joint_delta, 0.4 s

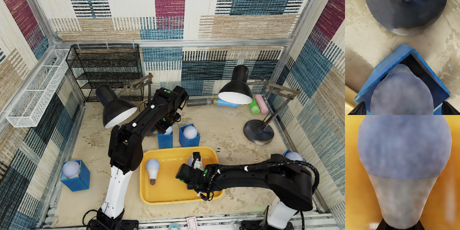R joints 67 97 53 -30 27 59, 201 -35 26, 49 2 -87, 6 -100 1, 24. L joints -31 123 121 -79 -14 -81, 406 107 145, 24 13 -96, 76 -64 10, 75. Camera -163 71 886, 65 0 -76, 1 -100 0

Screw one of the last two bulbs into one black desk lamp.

R505439558398496461490 L477482523467467479496
